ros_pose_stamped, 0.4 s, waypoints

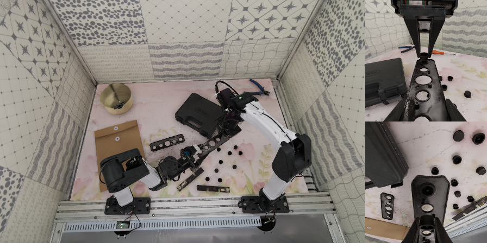R 273 -124 156, -5 19 -98, -81 -58 -7, 20. L 206 -32 129, 57 -82 -6, -82 -57 -5, 49. Camera -139 38 977, 51 2 -86, -1 -100 -2
right_pose: {position: {x: 0.2734, y: -0.1245, z: 0.1559}, orientation: {x: -0.886, y: 0.454, z: 0.065, w: 0.073}}
right_gripper: {position: 0.0196}
left_pose: {position: {x: 0.2058, y: -0.0320, z: 0.1291}, orientation: {x: 0.639, y: -0.353, z: 0.614, w: 0.300}}
left_gripper: {position: 0.0491}

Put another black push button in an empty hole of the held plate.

right_pose: {position: {x: 0.2711, y: -0.1250, z: 0.1493}, orientation: {x: -0.885, y: 0.457, z: 0.062, w: 0.064}}
right_gripper: {position: 0.0154}
left_pose: {position: {x: 0.2058, y: -0.0320, z: 0.1292}, orientation: {x: 0.639, y: -0.353, z: 0.614, w: 0.300}}
left_gripper: {position: 0.0249}
